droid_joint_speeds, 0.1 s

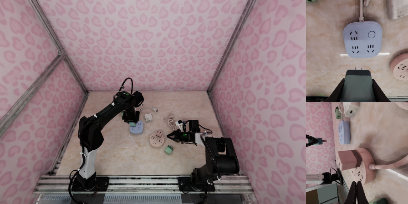R joints -1 88 31 -6 -60 23, 267 -163 67, 22 87 -44, 0 -46 -89, 0. L joints -35 121 115 -85 1 -31, 332 79 135, -2 1 -100, -4 -100 -1, 39. Camera -114 -64 891, 64 1 -77, 0 -100 -1

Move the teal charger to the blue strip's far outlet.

[-0.08, 0.01, 0.06, -0.17, -0.03, -0.15, 1.00, 0.07, 0.15, 0.10, 0.01, 0.03, -0.06, 1.00]
